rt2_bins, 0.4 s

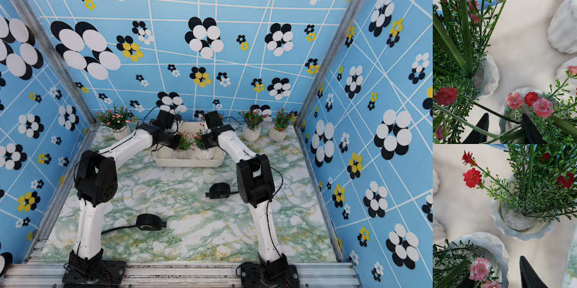R 543 -82 85, 53 17 -83, 37 -93 5, 38. L 529 91 94, 53 -17 -83, -38 -93 -5, 37. Camera -101 -96 873, 62 -1 -78, 2 -100 3

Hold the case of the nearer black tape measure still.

0 117 124 155 130 129 137 150 117 132 152 126 127 122 152
